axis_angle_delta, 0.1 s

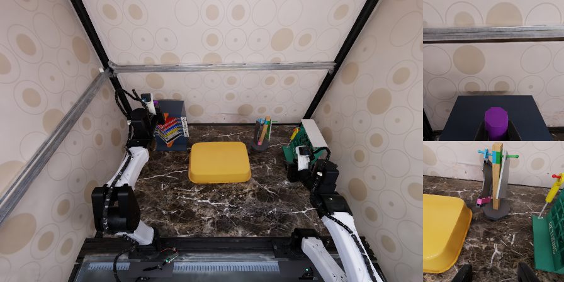R 287 -286 236, 90 15 -41, 17 -99 0, 40. L 514 306 364, 100 -3 -3, -3 -100 0, 17. Camera -123 54 879, 64 0 -77, -1 -100 -1

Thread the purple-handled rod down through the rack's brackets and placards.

right position: 0.0 0.0 0.0; rotation: -0.65 -0.46 0.60 0.1; gripper: 4.0
left position: -0.3 0.0 1.0; rotation: 0.05 -1.00 0.00 1.6; gripper: 1.6
